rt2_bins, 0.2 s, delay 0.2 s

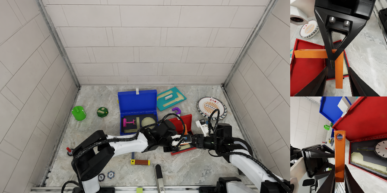R 230 -161 124, 34 84 -41, 23 -50 -83, 18. L 223 -116 112, 21 -72 -67, -96 -2 -28, 49. Camera -122 66 886, 65 -1 -76, -1 -100 1

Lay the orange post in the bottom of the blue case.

0 128 128 128 128 127 127 223 128 128 128 128 128 128 223
